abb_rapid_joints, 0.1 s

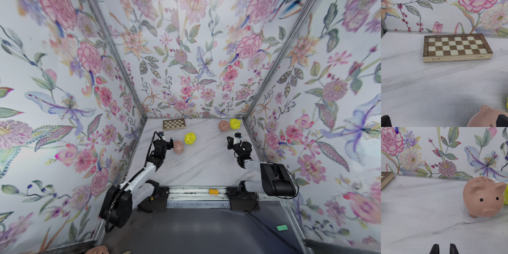R joints -1 78 18 48 -18 1, 368 -259 158, 94 29 -19, 27 -96 -9, 10. L joints -20 57 26 7 -22 -10, 331 255 190, 93 7 -36, 8 -100 1, 94. Camera -133 55 885, 65 0 -76, 0 -100 0
T_ROB_R: MoveAbsJ [-1.4,78.2,17.8,48.0,-18.5,1.2], vmax, fine, tool0;
T_ROB_R: g_MoveTo 9.7;
T_ROB_L: MoveAbsJ [-19.9,57.0,26.3,7.4,-22.0,-10.0], vmax, fine, tool0;
T_ROB_L: g_MoveTo 93.6;

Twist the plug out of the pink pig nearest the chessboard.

T_ROB_R: MoveAbsJ [2.9,75.5,21.0,44.8,-22.0,1.0], vmax, fine, tool0;
T_ROB_R: g_MoveTo 9.3;
T_ROB_L: MoveAbsJ [-27.2,54.4,30.1,-3.5,-27.9,-17.3], vmax, fine, tool0;
